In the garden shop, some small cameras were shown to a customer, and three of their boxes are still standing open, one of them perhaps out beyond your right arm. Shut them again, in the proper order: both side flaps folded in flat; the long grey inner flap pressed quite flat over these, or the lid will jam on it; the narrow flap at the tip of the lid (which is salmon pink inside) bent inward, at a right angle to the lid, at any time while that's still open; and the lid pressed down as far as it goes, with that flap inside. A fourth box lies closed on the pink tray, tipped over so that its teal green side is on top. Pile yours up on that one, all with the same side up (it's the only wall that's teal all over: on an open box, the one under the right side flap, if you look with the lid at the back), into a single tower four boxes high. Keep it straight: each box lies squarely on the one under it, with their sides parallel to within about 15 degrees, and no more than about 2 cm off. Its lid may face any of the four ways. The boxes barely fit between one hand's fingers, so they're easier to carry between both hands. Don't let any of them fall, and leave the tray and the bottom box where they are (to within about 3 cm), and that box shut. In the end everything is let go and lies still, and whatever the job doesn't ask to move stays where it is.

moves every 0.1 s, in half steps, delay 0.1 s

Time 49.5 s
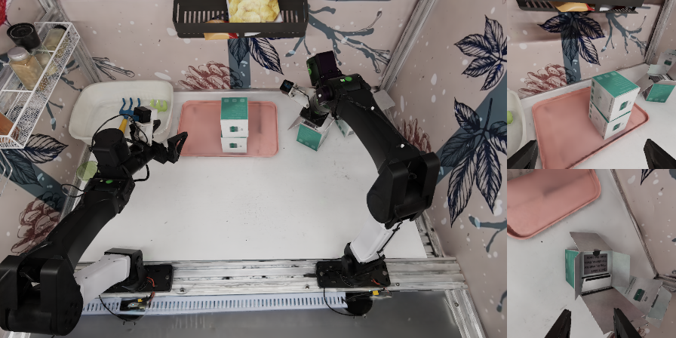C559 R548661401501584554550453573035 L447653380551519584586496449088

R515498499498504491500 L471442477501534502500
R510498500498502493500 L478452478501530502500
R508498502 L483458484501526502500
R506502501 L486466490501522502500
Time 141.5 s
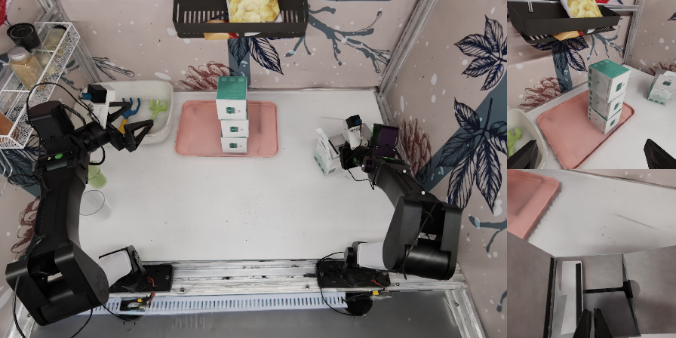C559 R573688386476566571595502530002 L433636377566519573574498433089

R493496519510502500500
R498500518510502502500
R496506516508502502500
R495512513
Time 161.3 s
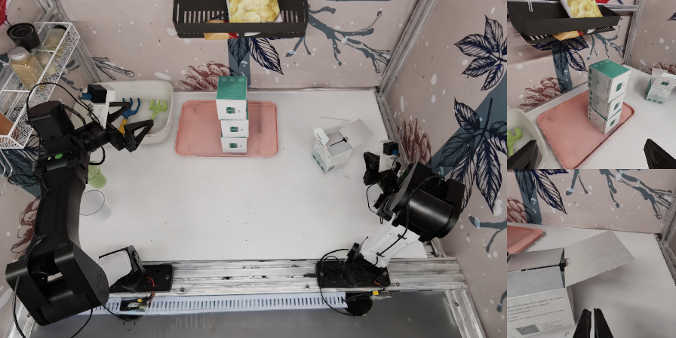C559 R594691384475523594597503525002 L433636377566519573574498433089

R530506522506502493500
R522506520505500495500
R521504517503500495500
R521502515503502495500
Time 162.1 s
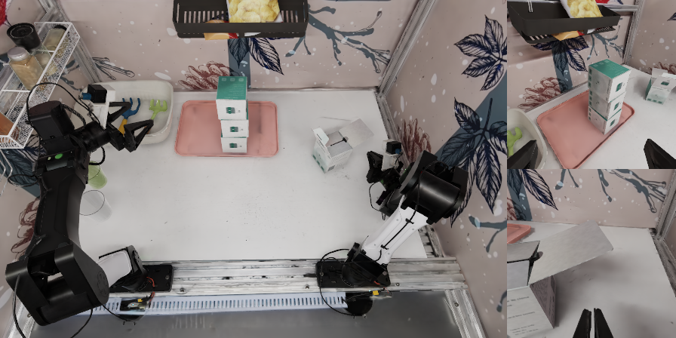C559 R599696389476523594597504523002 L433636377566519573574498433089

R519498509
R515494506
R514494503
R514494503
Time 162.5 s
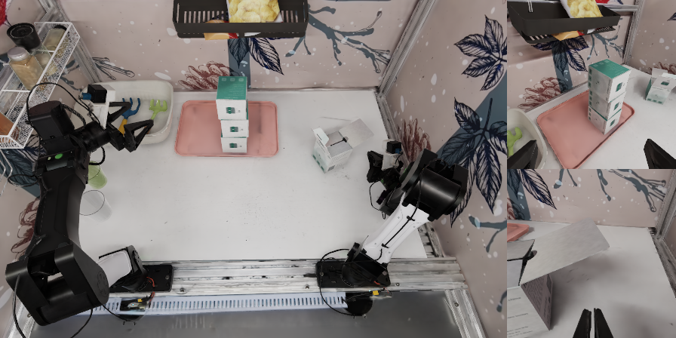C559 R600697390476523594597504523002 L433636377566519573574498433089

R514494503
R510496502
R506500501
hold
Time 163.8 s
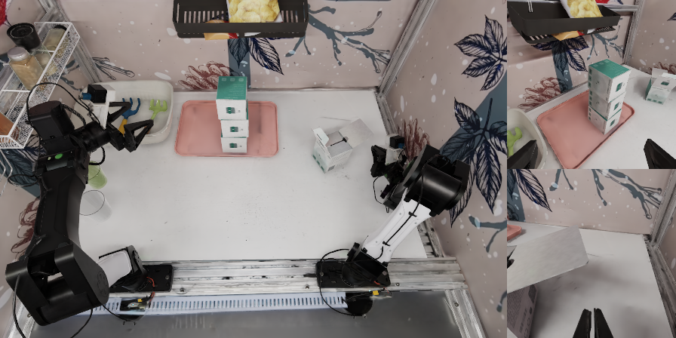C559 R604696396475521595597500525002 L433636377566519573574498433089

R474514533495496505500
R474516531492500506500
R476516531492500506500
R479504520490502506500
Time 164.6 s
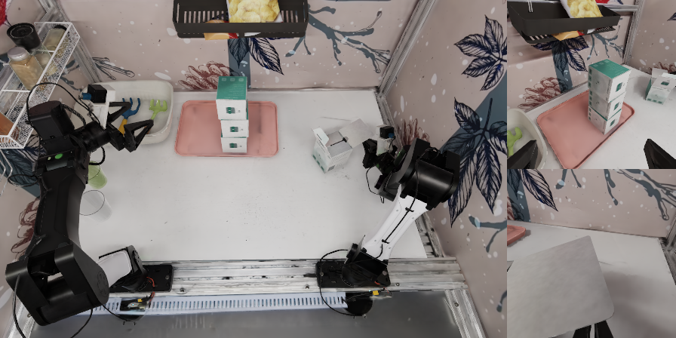C559 R598695403472523593596501529002 L433636377566519573574498433089

R451458474492504506500
R435486464484502506500
R428506458478502507500
R431518455468498503500
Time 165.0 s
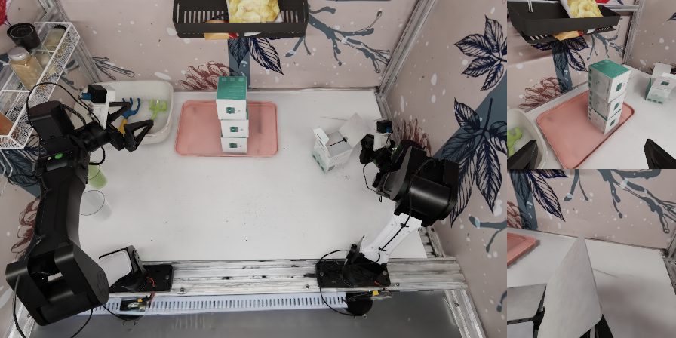C559 R591686400472523593596499529002 L433636377566519573574498433089

R439524455459496500500
R447518456456496496500
R449516457454494493500
R447510463457490490500
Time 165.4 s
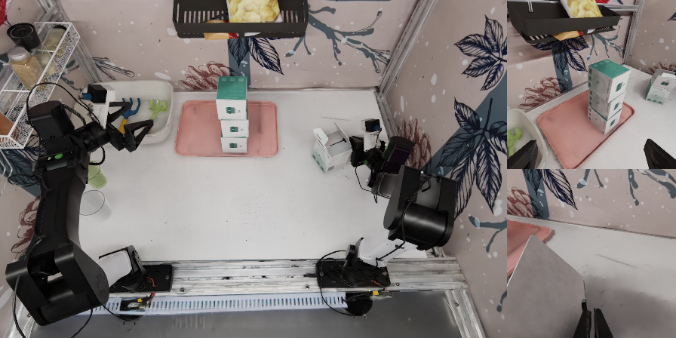C559 R581685395470535589595502532002 L433636377566519573574498433089

R451508466458490488500
R458518469456486485500
R463526473455484483500
R470534478455484481500
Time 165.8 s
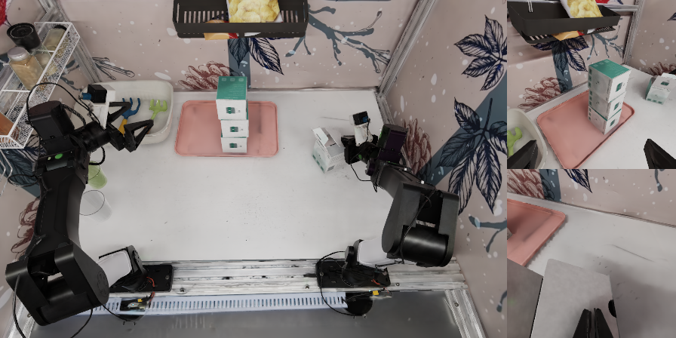C559 R574683394467550580593501538002 L433636377566519573574498433089

R472540481457486482500
R478544478464490487500
R485542476475494494500
R491536477482498496500
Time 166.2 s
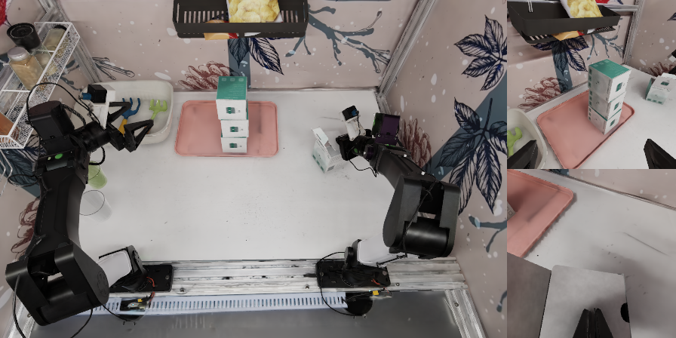C559 R571686394466564569590500544002 L433636377566519573574498433089

R492532484490498498500
R489532485492498500500
R489534485492498500500
R489532487494498501500
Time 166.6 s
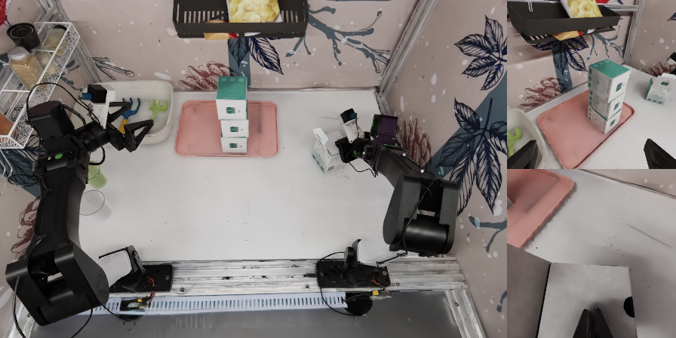C559 R571689393467567567590500544002 L433636377566519573574498433089

R488524489
R488518489
R489516487
R489518487494498501500
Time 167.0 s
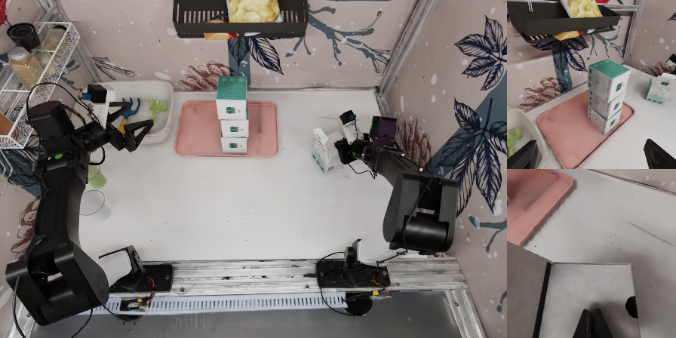C559 R571690393467567567590500544002 L433636377566519573574498433089

R489518487494498501500
R489518487494498501500
R491516486494498501500
R493516486492500500500
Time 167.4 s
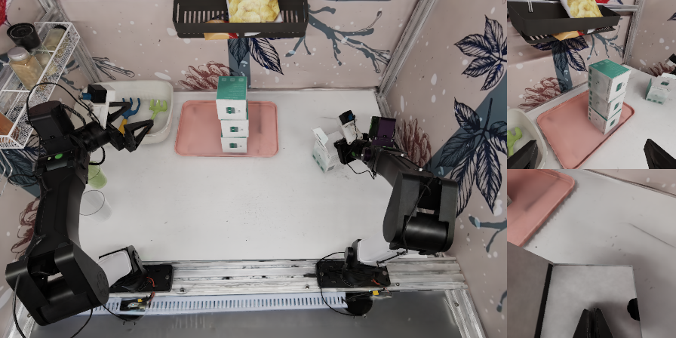C559 R571690393467566567589499545002 L433636377566519573574498433089

R494516484492500500500
R495516485492500500500
R495516485491500502500
R497514485491500502500
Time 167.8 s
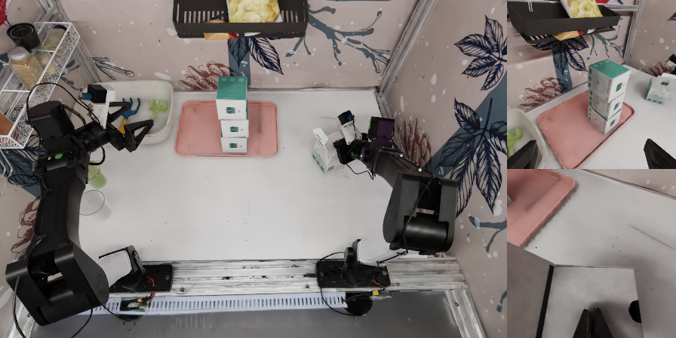C559 R570690393467566568589499545002 L433636377566519573574498433089

R497514487491500502500
R497514487491500502500
R497514487491500502500
R499494471478504499500
R499476454464506496500
R499450452458508486500
R502424466460510476500
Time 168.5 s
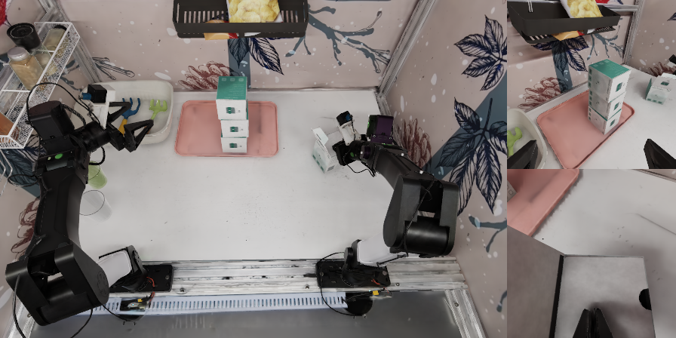C559 R569690388468574559589504545002 L433636377566519573574498433089

R503394486472510471500
R504378499479510468500
R502382500479514468500
R499392498474516469500
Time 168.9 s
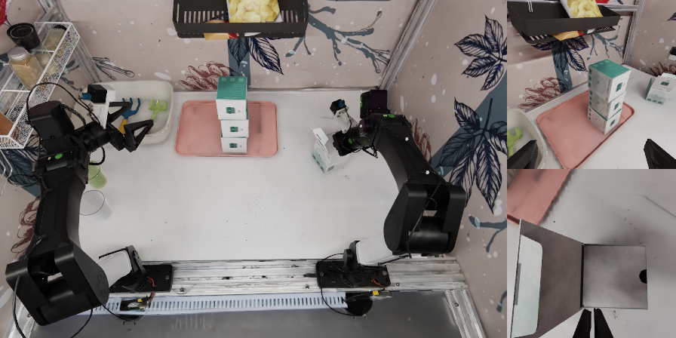C559 R566676384479588543590500544002 L433636377566519573574498433089

R482406498475518467500
R467412498479518468500
R450444502484516472500
R444472509490516475500
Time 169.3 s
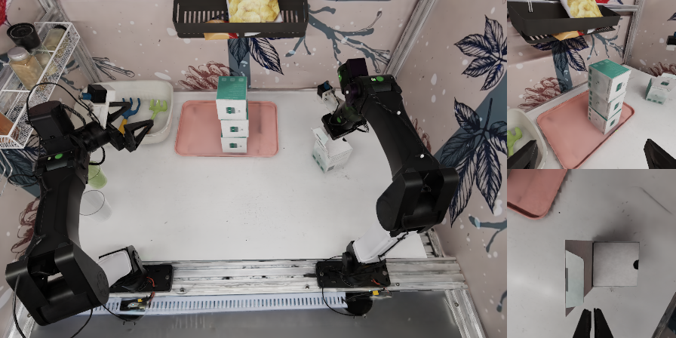C559 R559663383495596529590492544002 L433636377566519573574498433089

R451490515495516478500
R456510531505514487500
R461524544514510495500
R468522550516508500500
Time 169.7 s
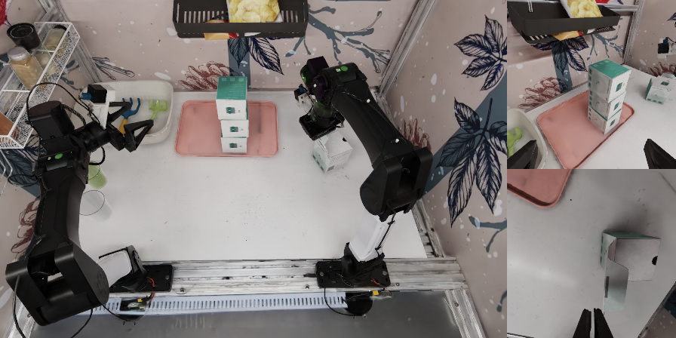C559 R549666381507598517588486544002 L433636377566519573574498433089

R478542550518504502500
R486556550518500504500
R491542545519500507500
R517500558520498509500
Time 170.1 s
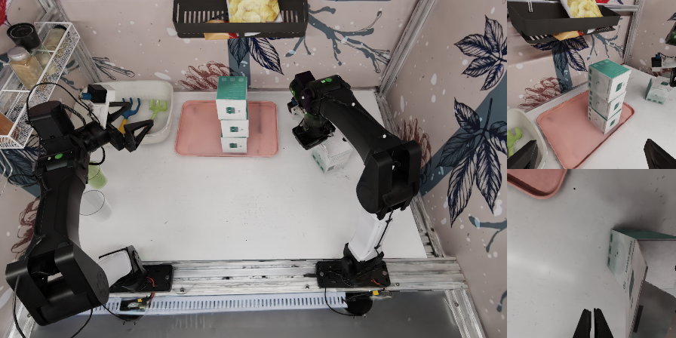C559 R547678379511599512588485545002 L433636377566519573574498433089

R543466570522498509500
R562454585522498509500
R568448592526498510500
R543456580525496508500
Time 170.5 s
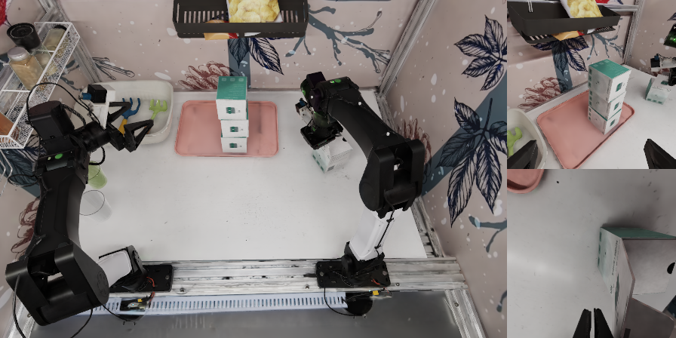C559 R555678383511599513588484545002 L433636377566519573574498433089

R539482577523496508500
R542502582523498508500
R534502580525498508500
R539516571521502505500
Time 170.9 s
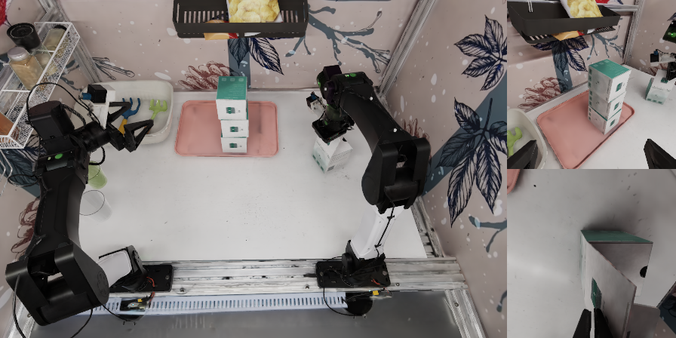C559 R563679388510599514588485545002 L433636377566519573574498433089

R534528557518500504500
R525524551515500506500
R527492552517502506500
R526456556519502505500
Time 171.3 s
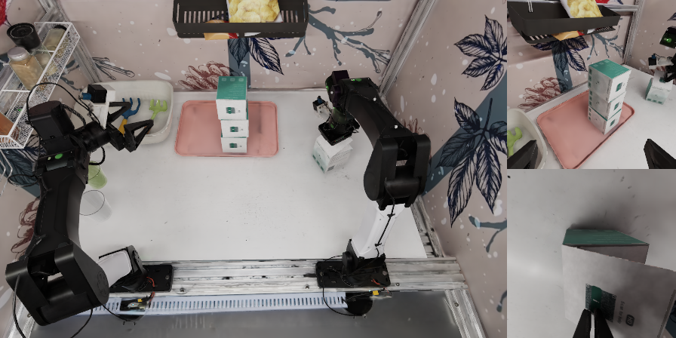C559 R568685389510599511588486545002 L433636377566519573574498433089

R528430562521502505500
R529418569523502506500
R524438555519502505500
R515462539516500504500
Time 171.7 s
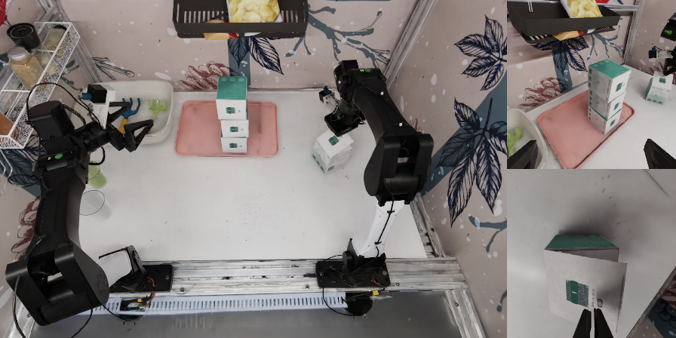C559 R572678394510598515589484543002 L433636377566519573574498433089

R507478530514500503500
R506480534516500504500
R505480538518500504500
R505480540518500504500
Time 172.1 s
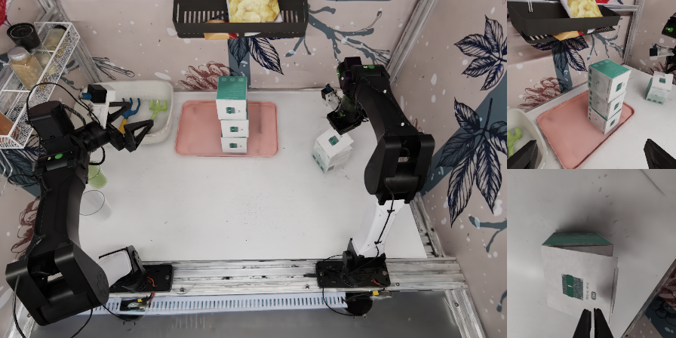C559 R573677393510599514589485544002 L433636377566519573574498433089

R505480538516502504500
R503482532514502503500
R501490521510500502500
R500498510
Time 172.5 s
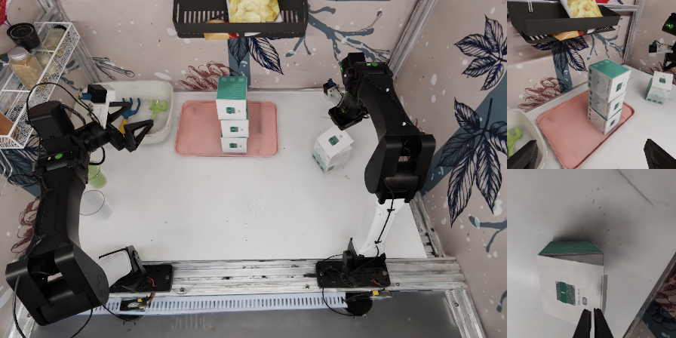C559 R573674397508598519589484542002 L433636377566519573574498433089

R499498504
hold
hold
hold
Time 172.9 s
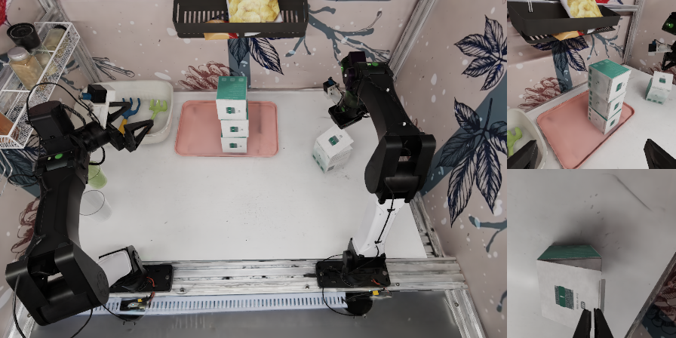C559 R573674398508597521589484542002 L433636377566519573574498433089

R489502487494500509540
R475502476488502518540
R470502470484502523540
R468502470482502524540
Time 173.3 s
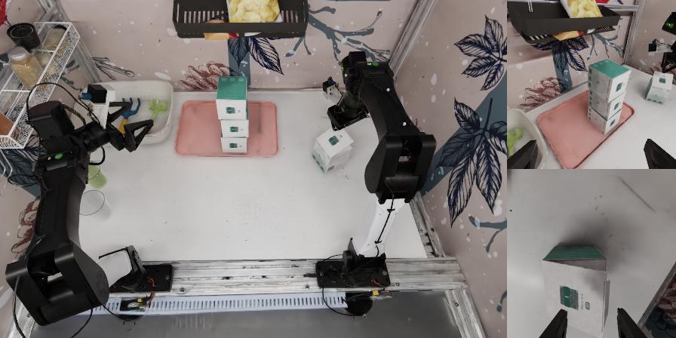C559 R571674398504598520589488543046 L433636377566519573574498433089

R469504468480502524537
R469504468480504524518
R468502472482504522505
R467500476484504523500
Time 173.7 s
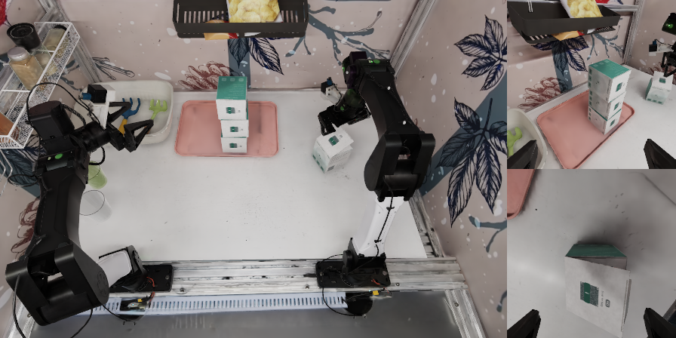C559 R567674395493599514590501544088 L433636377566519573574498433089

R477520484489502520500
R486540490490502518500
R496558491489502512500
R502560492490502508500
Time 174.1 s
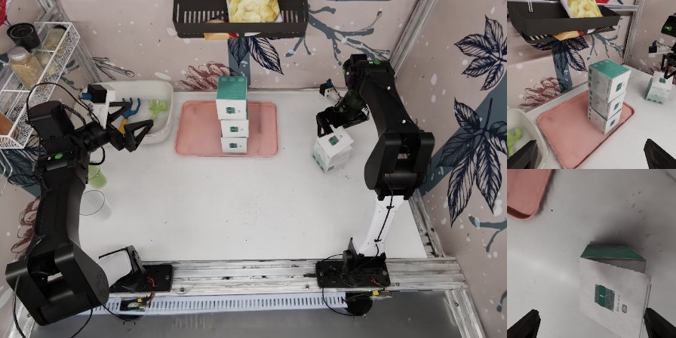C559 R564677393484598509590510543088 L433636377566519573574498433089

R501554494493502504500
R503546495
R501536494
R499530494
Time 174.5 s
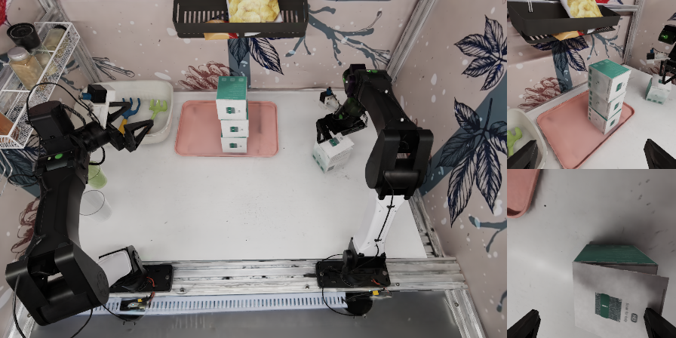C559 R565684393483598507590513541088 L433636377566519573574498433089

R498526493
R498526491
R498524489496498501500
R499524487
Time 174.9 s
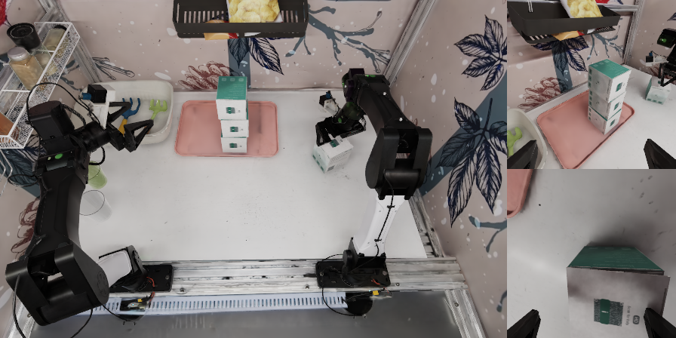C559 R566687393483598507590513541088 L433636377566519573574498433089

R499522487
R499518487494500501500
R498510489
R499510487
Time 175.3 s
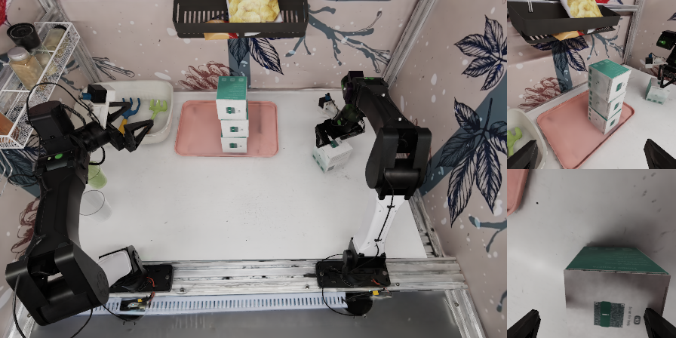C559 R566689393483598507590513541088 L433636377566519573574498433089

R498510489
R498510489
R498510489
R498510489
R498510489
R498488489
R499466487496498501500
R515470497
R531476509
R539490516
R536498511
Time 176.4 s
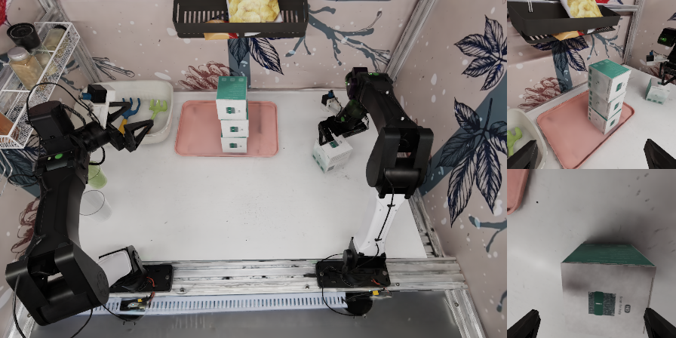C559 R569687394483598506590513541088 L433636377566519573574498433089

R515502506
R501500502
R495502503
R493508502
